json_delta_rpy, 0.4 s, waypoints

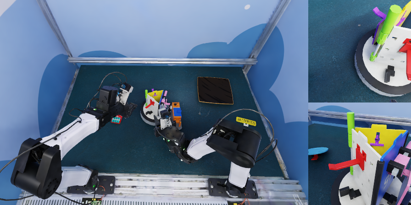R 297 17 118, 90 40 -17, 40 -92 -1, 30. L 345 157 150, 65 -42 -64, -51 -86 5, 52. Camera -123 27 847, 57 2 -82, 2 -100 0

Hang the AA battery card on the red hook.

{"right": {"rotation": {"roll": 0.1, "pitch": -0.1, "yaw": 0.0}}, "left": {"position": {"x": -13.4, "y": 76.3, "z": -76.7}, "rotation": {"roll": 23.5, "pitch": 34.0, "yaw": 23.0}, "grip": 0.65}}
